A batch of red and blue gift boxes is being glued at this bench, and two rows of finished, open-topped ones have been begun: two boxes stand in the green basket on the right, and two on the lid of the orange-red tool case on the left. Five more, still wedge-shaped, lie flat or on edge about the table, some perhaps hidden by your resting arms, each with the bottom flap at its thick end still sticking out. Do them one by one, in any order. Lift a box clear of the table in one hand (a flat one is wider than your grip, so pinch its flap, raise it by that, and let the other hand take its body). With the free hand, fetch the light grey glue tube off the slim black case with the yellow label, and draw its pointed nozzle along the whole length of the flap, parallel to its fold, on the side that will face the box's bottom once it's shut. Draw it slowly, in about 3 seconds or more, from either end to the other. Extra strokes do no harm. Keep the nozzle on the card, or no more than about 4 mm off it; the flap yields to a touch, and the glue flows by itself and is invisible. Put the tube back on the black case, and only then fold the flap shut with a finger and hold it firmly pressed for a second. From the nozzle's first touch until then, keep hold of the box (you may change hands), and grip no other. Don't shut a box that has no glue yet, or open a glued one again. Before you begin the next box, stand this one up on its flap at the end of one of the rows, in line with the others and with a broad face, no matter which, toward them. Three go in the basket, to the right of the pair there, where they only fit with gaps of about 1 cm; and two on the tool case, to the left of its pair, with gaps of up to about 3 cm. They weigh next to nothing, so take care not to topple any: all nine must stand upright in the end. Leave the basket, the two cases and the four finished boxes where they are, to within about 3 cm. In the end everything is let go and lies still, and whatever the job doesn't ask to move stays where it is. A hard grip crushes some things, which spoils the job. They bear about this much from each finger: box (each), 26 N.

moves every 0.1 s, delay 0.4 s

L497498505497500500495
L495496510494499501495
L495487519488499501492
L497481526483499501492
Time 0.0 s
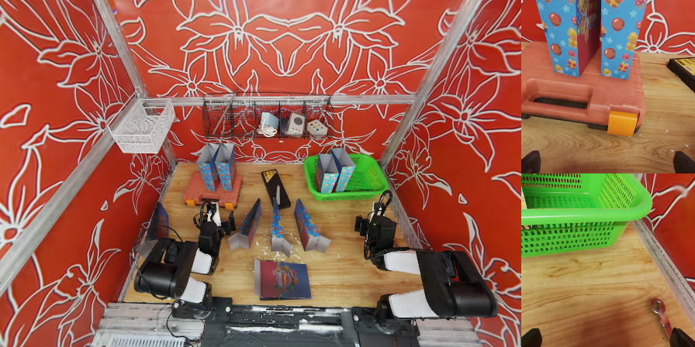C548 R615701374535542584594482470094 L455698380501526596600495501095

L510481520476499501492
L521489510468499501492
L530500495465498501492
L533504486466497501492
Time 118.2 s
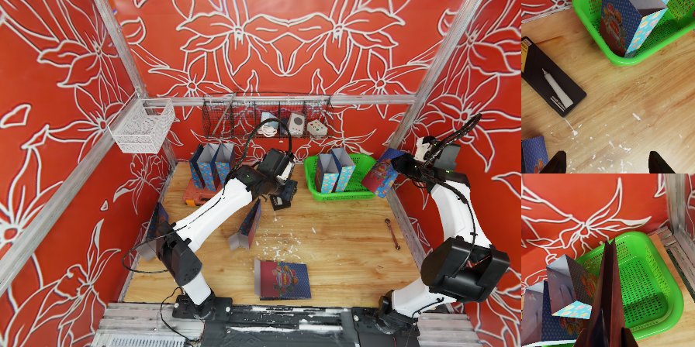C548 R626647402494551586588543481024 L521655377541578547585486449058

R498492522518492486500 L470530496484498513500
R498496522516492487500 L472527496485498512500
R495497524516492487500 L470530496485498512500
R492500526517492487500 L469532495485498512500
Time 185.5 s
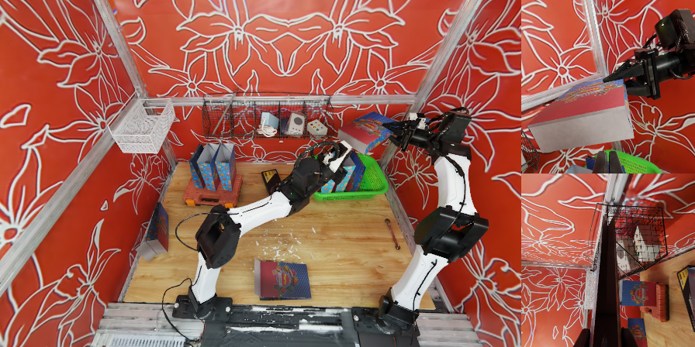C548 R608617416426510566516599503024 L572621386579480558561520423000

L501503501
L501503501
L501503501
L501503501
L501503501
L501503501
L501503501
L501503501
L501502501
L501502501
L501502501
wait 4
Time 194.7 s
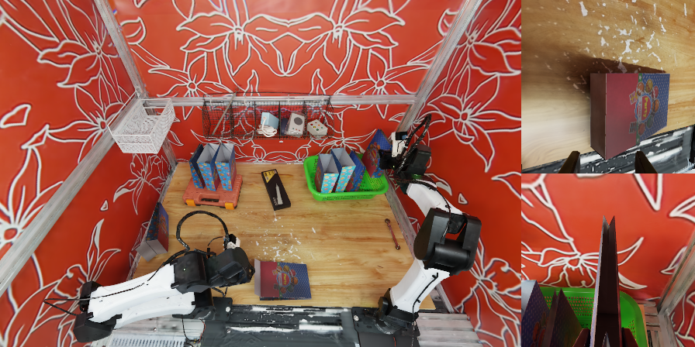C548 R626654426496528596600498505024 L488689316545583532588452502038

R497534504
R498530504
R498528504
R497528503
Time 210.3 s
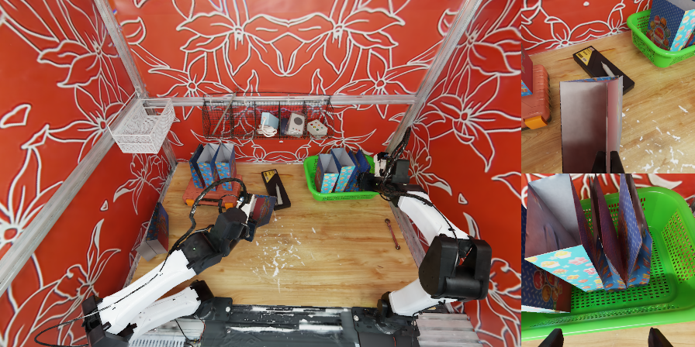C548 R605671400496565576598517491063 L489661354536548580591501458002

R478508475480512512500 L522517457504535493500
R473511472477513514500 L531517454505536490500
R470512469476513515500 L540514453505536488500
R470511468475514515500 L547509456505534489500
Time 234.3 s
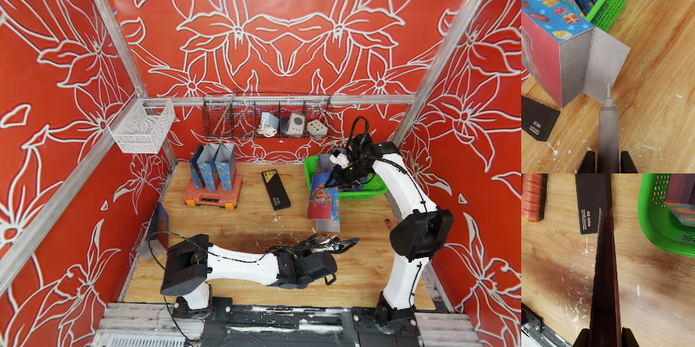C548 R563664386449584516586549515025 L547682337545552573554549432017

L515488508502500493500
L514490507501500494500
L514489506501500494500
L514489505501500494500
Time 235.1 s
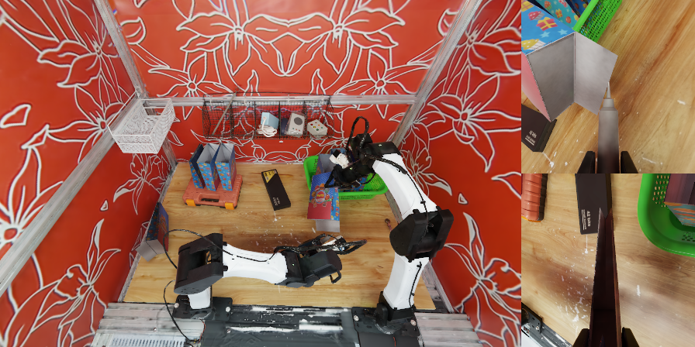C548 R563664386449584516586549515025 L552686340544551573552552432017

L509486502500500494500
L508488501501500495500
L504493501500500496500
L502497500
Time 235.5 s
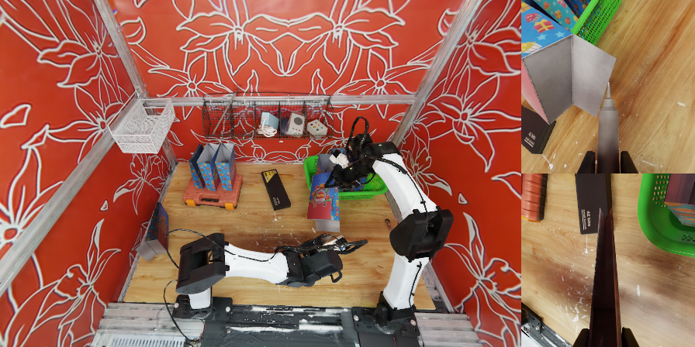C548 R563664386449584516586549515025 L552686340545551573552552432017

hold
hold
hold
L500501501
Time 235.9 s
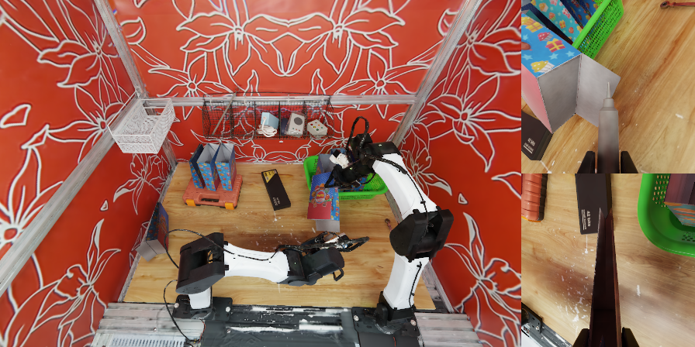C548 R563664386449584516586549515025 L555683340547549574554550432017

L501501502
L502503505
L503505507
L503505505
L504505504
L505503503
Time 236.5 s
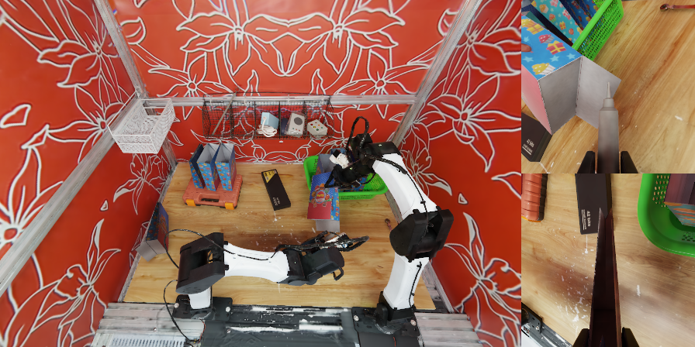C548 R563664386449584516586549515025 L555682341548548573555549432017

L506503504
L505504504
L505505502
L505505502
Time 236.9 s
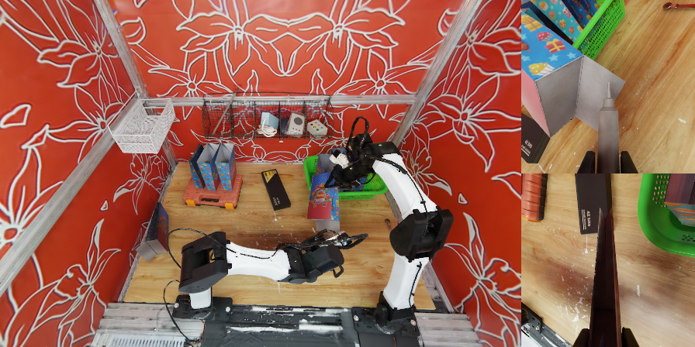C548 R563664386449584516586549515025 L555684342547549573555549432017

L504503501
L503503501
L502502501
L501502501
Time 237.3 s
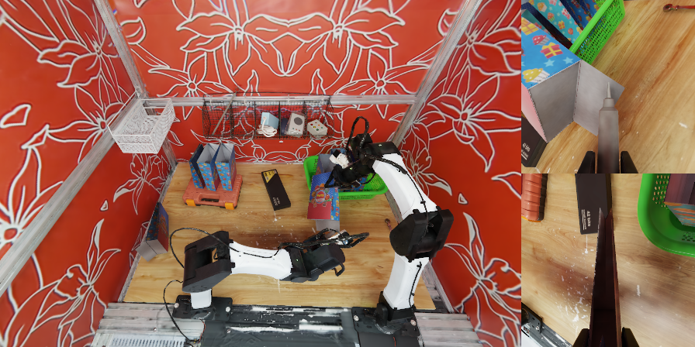C548 R563664386449584516586549515025 L557684343547549573555548432017

L501502501
L501503501
L501502500
L500502500
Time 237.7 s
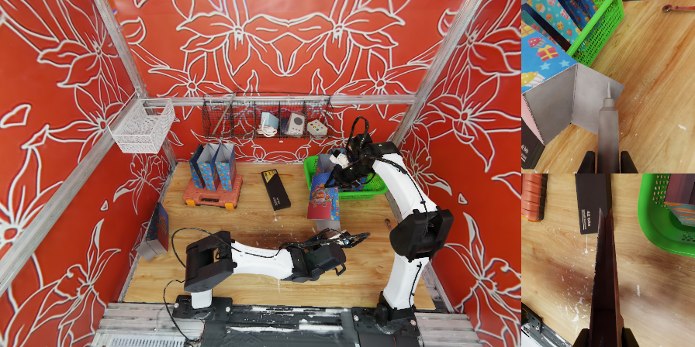C548 R563664386449584516586549515025 L558684344548548573555548432017

hold
hold
hold
L499501501
L498503502
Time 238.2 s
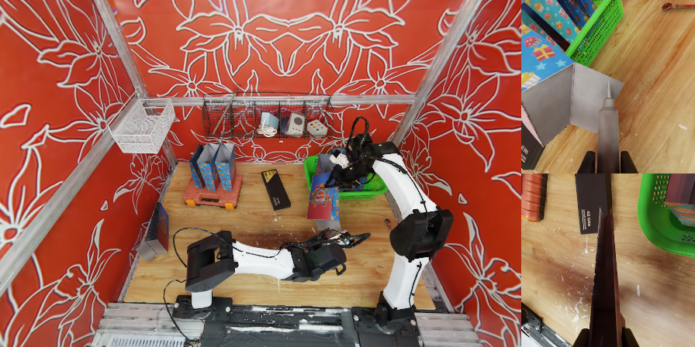C548 R563664386449584516586549515025 L558685344547549573555549432017

L497505503
L495508504
L494512504
L492515504
L491516504
L491516504
L491516504
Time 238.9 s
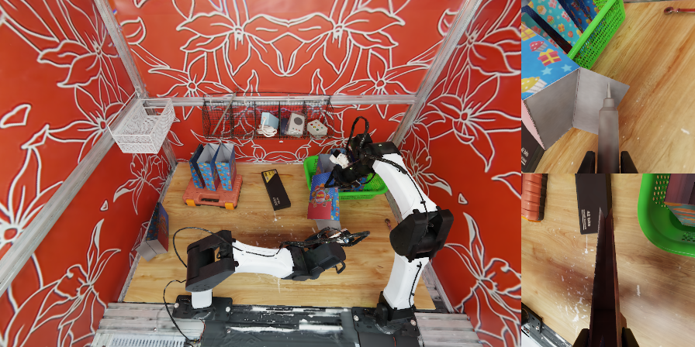C548 R563664386449584516586549515025 L558684345548548574556548432017

L492516504
L492516503
L492516503
L491516503
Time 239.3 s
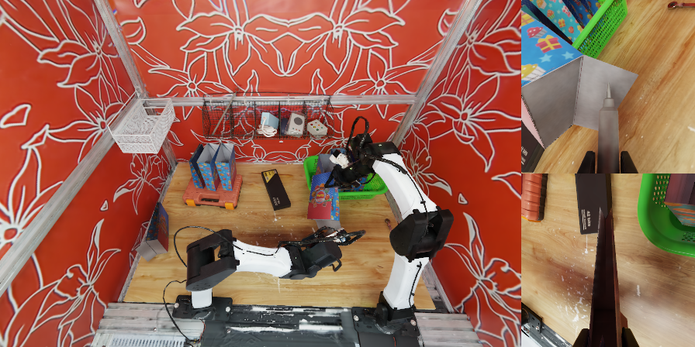C548 R563664386449584516586549515025 L556687347548548574556548433017

L492515504
L492515503
L492516503
L491516503
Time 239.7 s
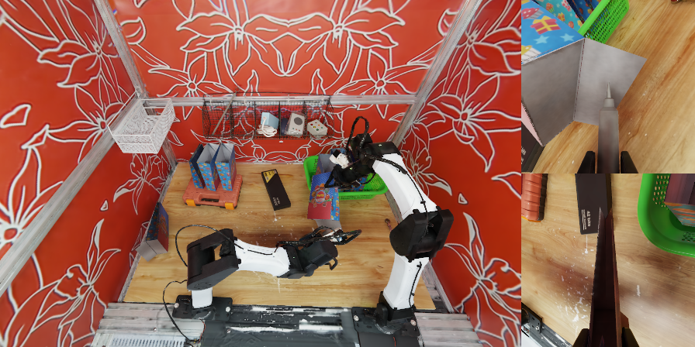C548 R563664386449584516586549515025 L555690349548548574556549433017

L491516503
L491515503
L491515503
L491516503
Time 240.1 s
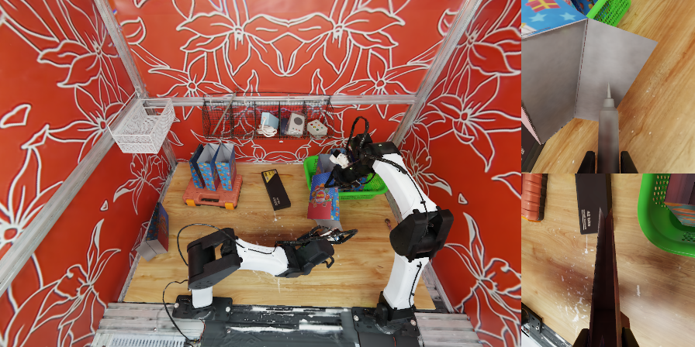C548 R563664386449584516586549515025 L553692350548548574556549433017

L491516503
L491516503
L492515503
L492515503
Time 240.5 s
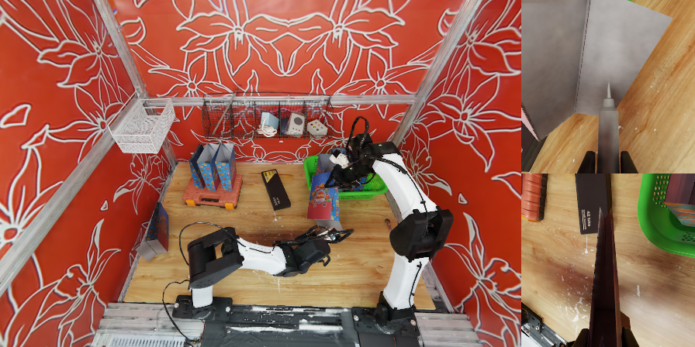C548 R563664386449584516586549515025 L552694352548548574556549433017

L491515503
L491515502
L491515502
L492514502
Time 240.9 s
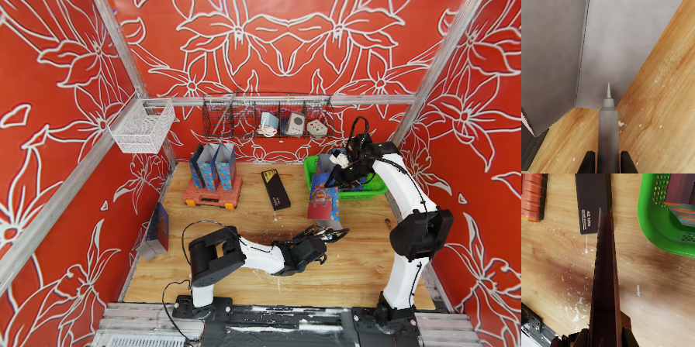C548 R563664386449584516586549515025 L550697354548548574556549433017

L491514502
L491515503
L491515503500501502500
L491515502
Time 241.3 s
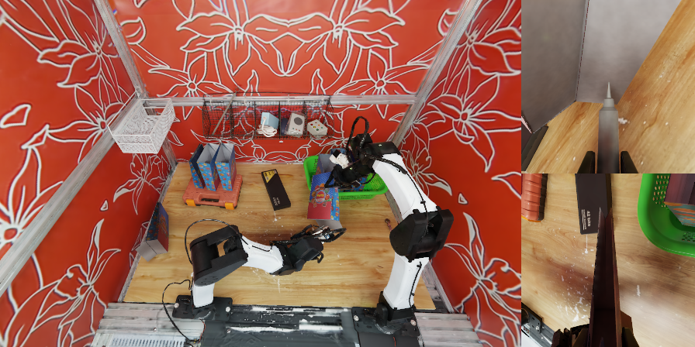C548 R563664386449584516586549515025 L549700355548548574556549433017

L491514502
L493511500
L493511500
L492512500
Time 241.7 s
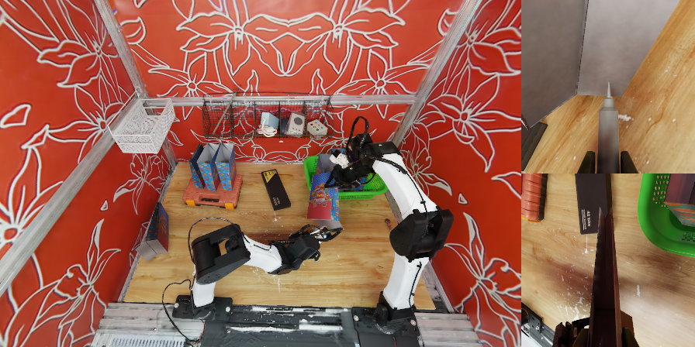C548 R563664386449584516586549515025 L547702357547548574555549433017

L491512500
L491512500
L492511499
L493510498
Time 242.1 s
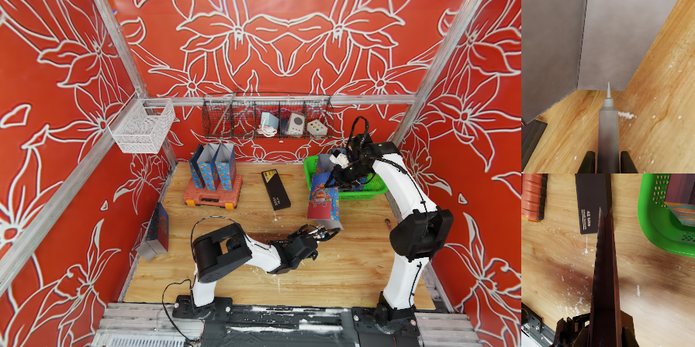C548 R563664386449584516586549515025 L546704358548548574555549433017

L493510498
L494509497
L494508497
L494508497
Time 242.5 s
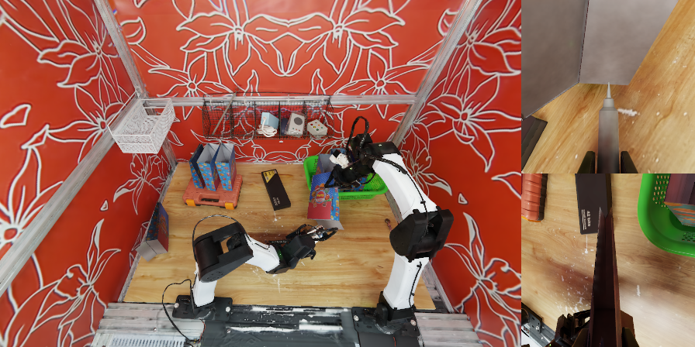C548 R563664386449584516586549515025 L545705359548547574555549433017

L494509497
L495507498
L497504499
hold
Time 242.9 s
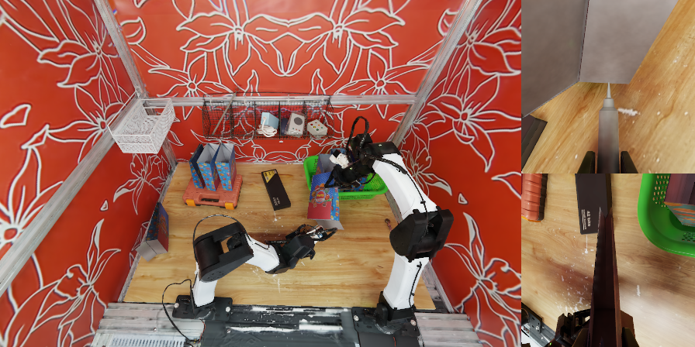C548 R563664386449584516586549515025 L545705359548547574555549433017

hold
hold
hold
L497503497
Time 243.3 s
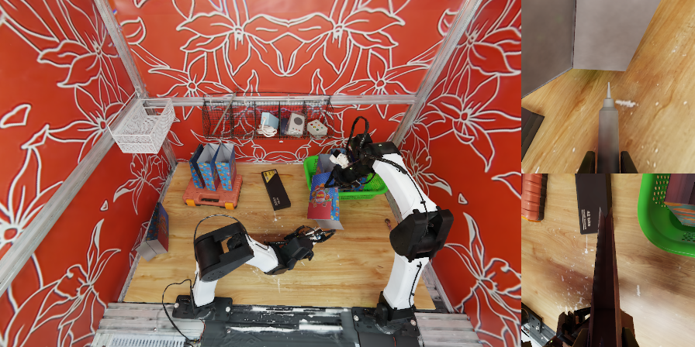C548 R563664386449584516586549515025 L543707359547549573554550432017

L494506494
L486507493499497498500
L480504493499495496500
L476494502496490491500
L475481512495485487500
L478467525494481482500
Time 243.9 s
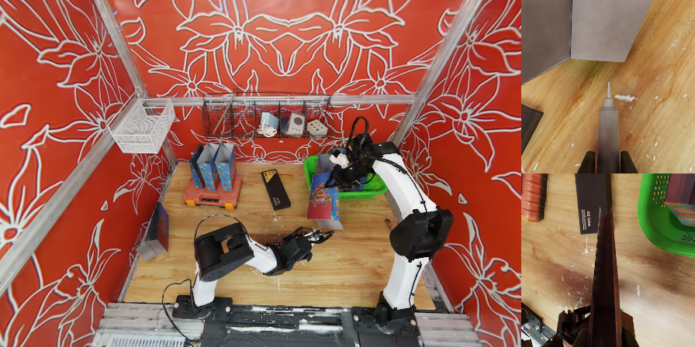C548 R563664386449584516586549515025 L541710358547550573554550432017

L477467531492478482500
L479474534490477484500
L484476536488478486500
L489476539488478486500
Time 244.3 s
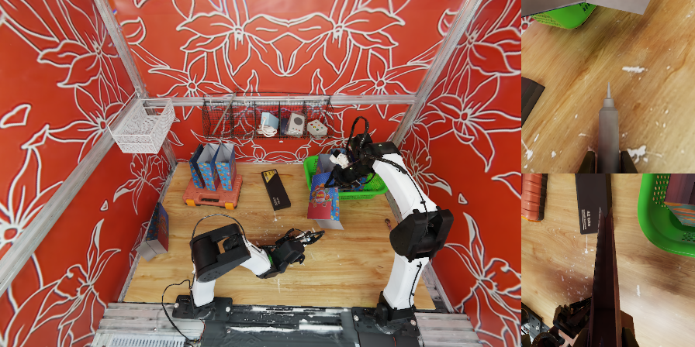C548 R563664386449584516586549515025 L534711358543551574561544434017

L491477539488479487500
L494484525490485490500
L495491524489485493500
L495498527487485494500
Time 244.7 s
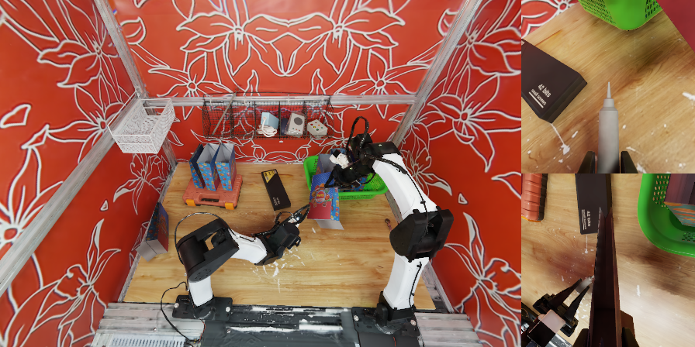C548 R563664386449584516586549515025 L527703373532552579582526450017

L496498525489487496500
L494498529488485495500
L494500529487484496500
L496501525489486496500
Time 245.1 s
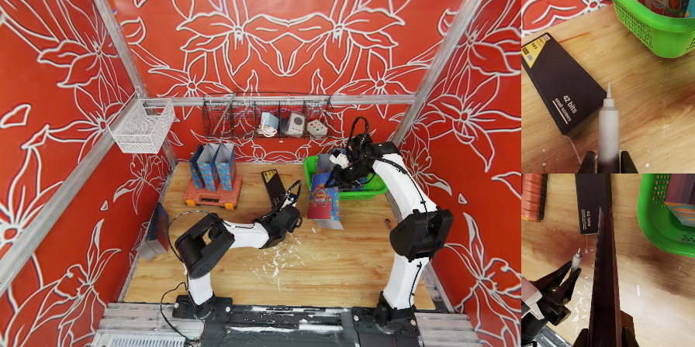C548 R563664386449584516586549515025 L526698383524556579592514463017

L492503527488484497500
L489506528487483498500
L492505525489485498500
L488508526488483499500
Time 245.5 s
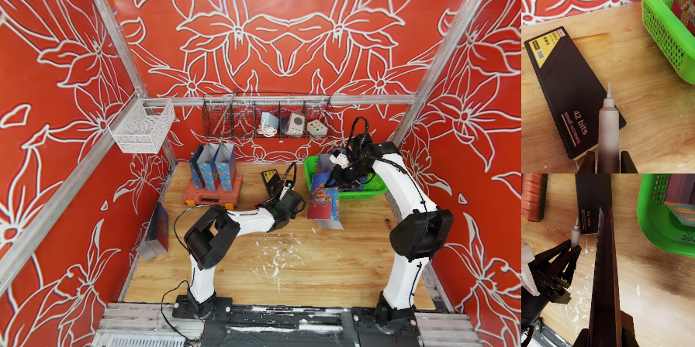C548 R563664386449584516586549515025 L525696394517561578597506475017

L484512525487482500500
L487510521489485500500
L485516516490486501500
L485520508490488501500
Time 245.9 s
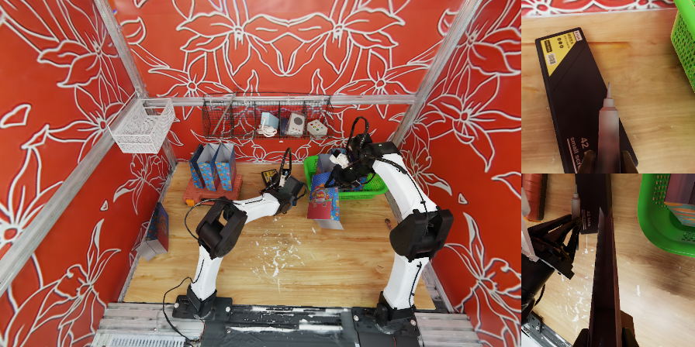C548 R563664386449584516586549515025 L524696405507567574599500490017

L490518507492491501500
L492518502494494501500
L494515499496496501500
L498513498498497501500
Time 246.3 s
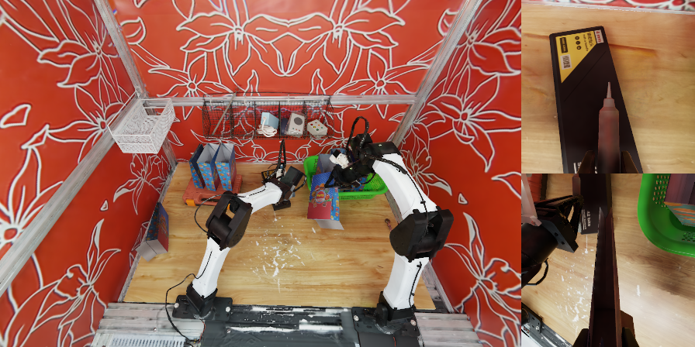C548 R563664386449584516586549515025 L521700414498573569600499504017

L499512498
L499510498
L498510498
L498511497
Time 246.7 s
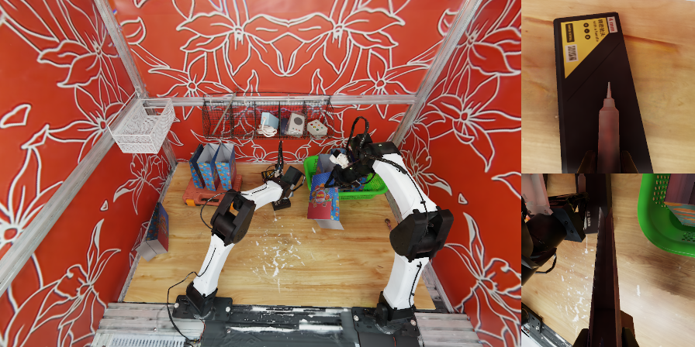C548 R563664386449584516586549515025 L519706416494576565600499510017

L497514497
L497514497
L498511497
L498509497
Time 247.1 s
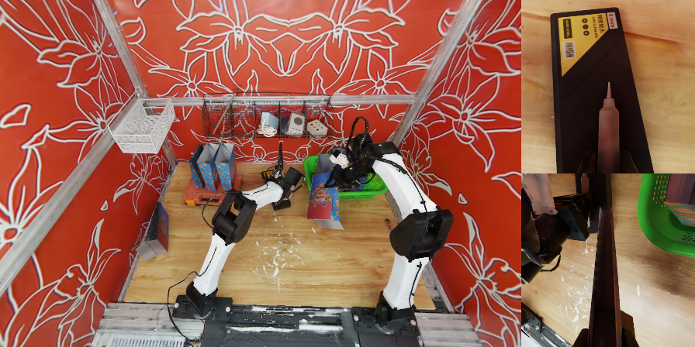C548 R563664386449584516586549515025 L519708416494576565599499510017

L498506497
L498506497
L497506496
L497506496
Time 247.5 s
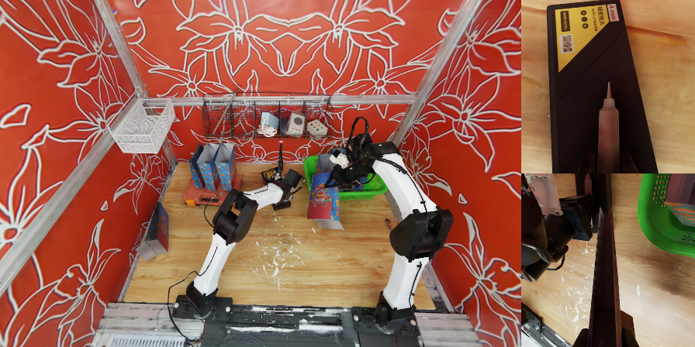C548 R563664386449584516586549515025 L519710416494576565599499510017

L497506496
L497505496
L497505496
L497504496
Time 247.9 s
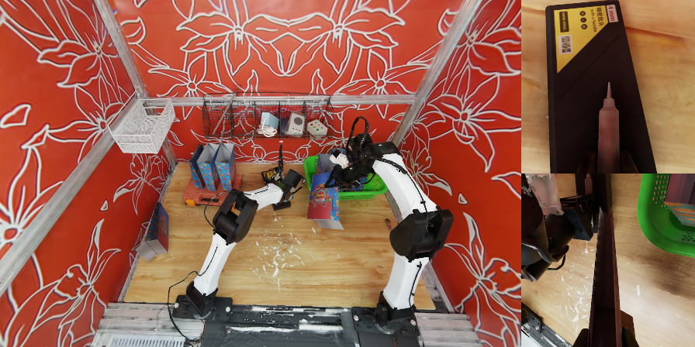C548 R563664386449584516586549515025 L519711416494576565599498510017

L498503497
L498502498
L499500498
hold
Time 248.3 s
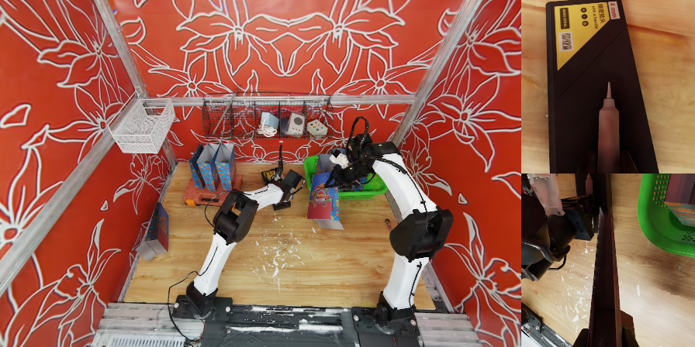C548 R563664386449584516586549515025 L519711416494576565599498511017

hold
hold
hold
hold
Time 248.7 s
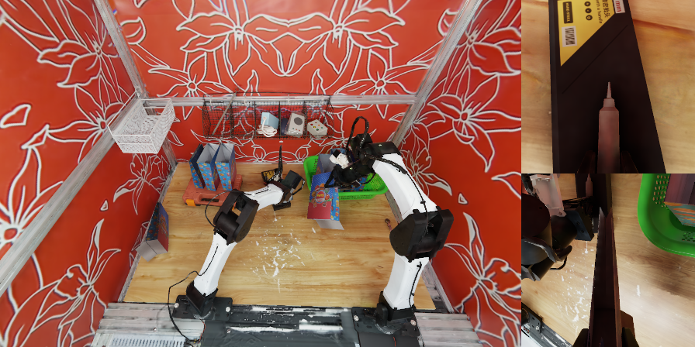C548 R563664386449584516586549515025 L518712415493577564599500512017

hold
L500499500500500500532
L500499501500500500532
L501498501500500499519
L502498501
L503498501
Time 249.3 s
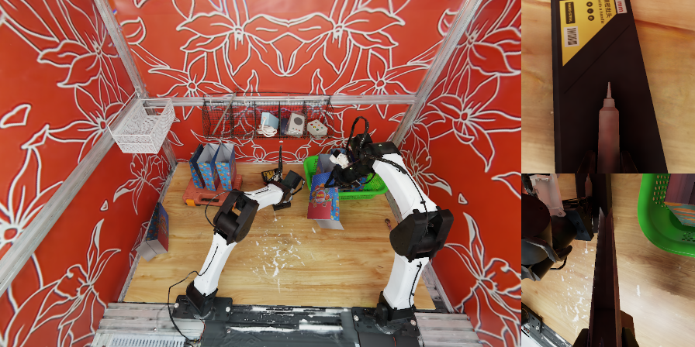C548 R563664386449584516586549515025 L518712415492577564599500512023

L503498501
R499496496499502501500 L503493501
R498492492499504502500 L502487501
R501496479496509503500 L502473500
R505497467494513504500 L502460500
R508502465494515505500 L496450498503502497500
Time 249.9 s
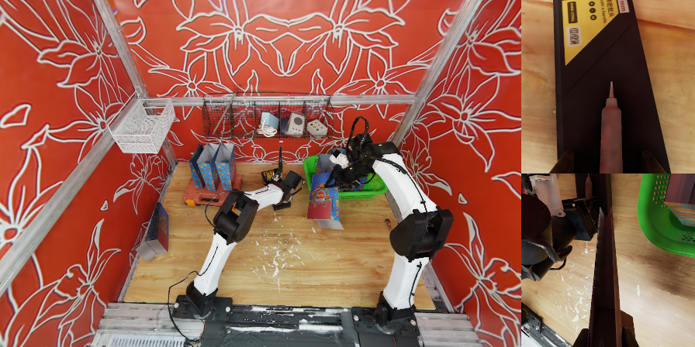C548 R563664386449584516586549515025 L518712415491577564599501513047

R509506471495515506500 L489444495506503496500
R508512480495513505500 L487447493507503496500
R505516489493513505500 L479452492508504496495
R500516494493512504500 L474459492510505496495
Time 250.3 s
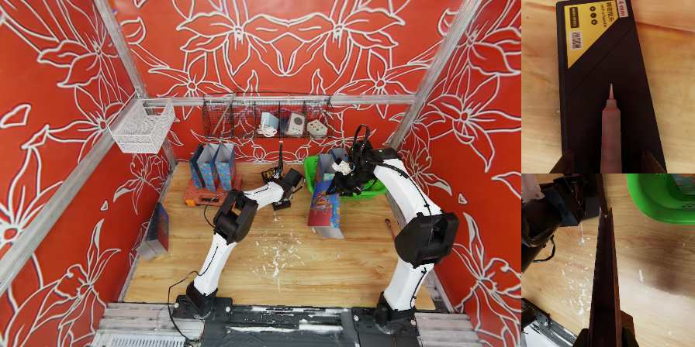C548 R564668378449585512586551502025 L518709415490578562599502512047

R497515494493512504500 L470462490511506495492
R498506496497508503500 L481466497510505495492
R493502499497508503500 L487459498512506494492
R488500502496509504500 L489457495514508493492
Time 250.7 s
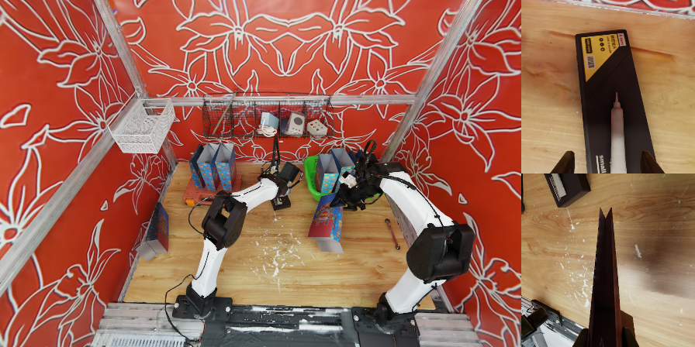C548 R566675369448585508584553484025 L514695412494574567599498510045

R484504502492510504500 L482457487514509494492
R486504500494507503500 L487462493513507494492
R481505504492507503500 L493456493515507493492
R476506507489509503500 L497457488516508493492
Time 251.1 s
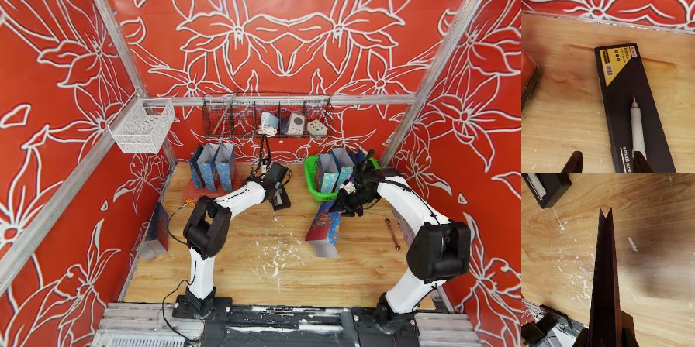C548 R566681367447585506580552471025 L506687408499570572600495506033

R470506510487510503500 L494456480516509493492
R464500516487510503500 L500450477518509492492
R461493519488511503500 L507447476519509492493
R459491520488511503500 L512451474519509492494
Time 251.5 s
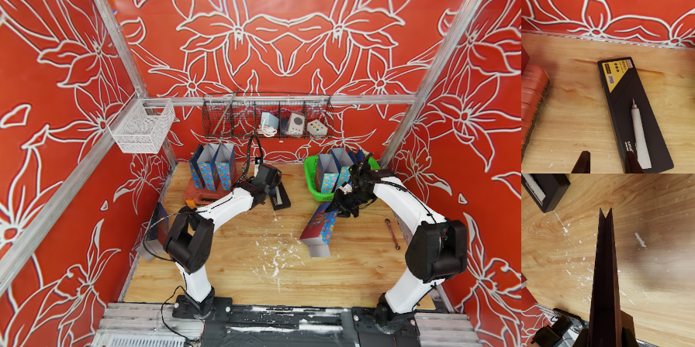C548 R562682367446584503576551460025 L501678404506562578600490500022

R459490517487511503500 L520459471518509493495
R460490516486511502500 L522463470517508493495
R460490516486510502500 L524464470517507493495
R473492509489508501500 L515471481513504495500
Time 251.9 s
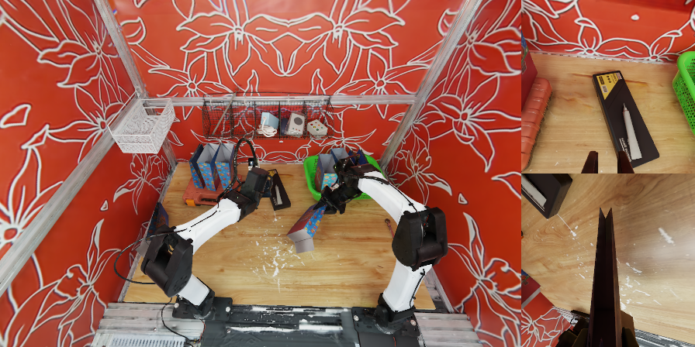C548 R549683373443582497570547446025 L499665394516549586598484490010

R479494505490506501500 L516473481513502495500
R484494502491505500500 L519475479513502495500
R481493506492505500500 L525476472514503494500
R484496503494503500500 L518478479512502495506
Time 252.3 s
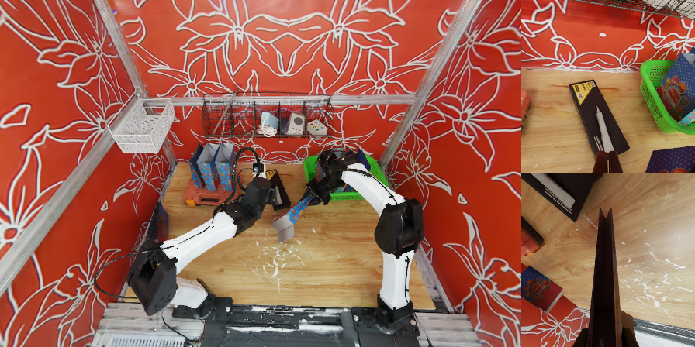C548 R538681379441581495565543437025 L506658385526539588596481480000

R490498499495502500500 L516478481512500494500
R495499496496501500500 L519481479512500494500
R497499498 L525483473512501494500
R496498500 L519486479510501495500
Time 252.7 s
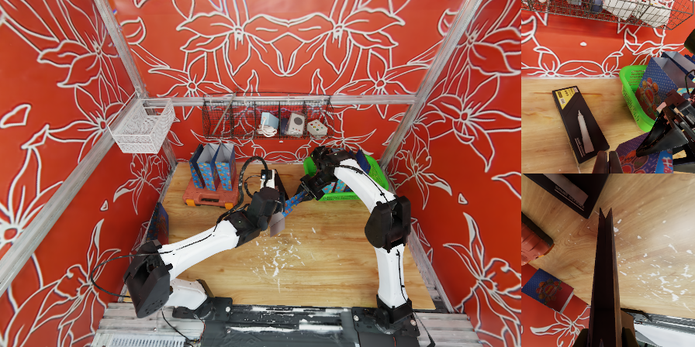C548 R533679382440580492561539431025 L515655377532531590594481473000

R496499500 L518492482509499495500
R497499500 L520497479509499495500
R497499499 L526501473509500496500
R497499499 L519499479507500496500
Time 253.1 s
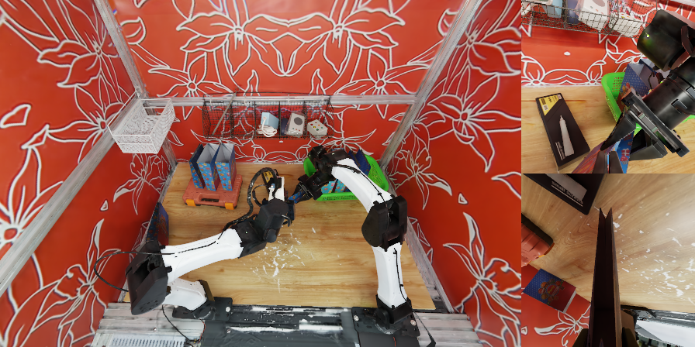C548 R531679382440579491560537429025 L523651369536521591593480468000

R497500500 L513502481508499496500
R497500499 L511506478508498495500
L514513473508499496500
L509520470507500496500
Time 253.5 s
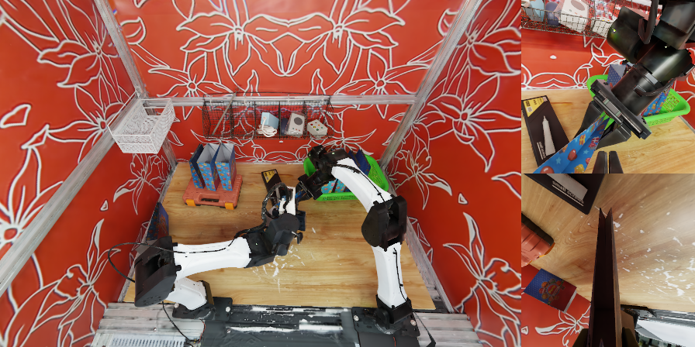C548 R531679382440579490559537428025 L531653361539515591591480465000

L498522474506499496500
L490521478506498495500
L484520482505498495500
L481518486504498495500
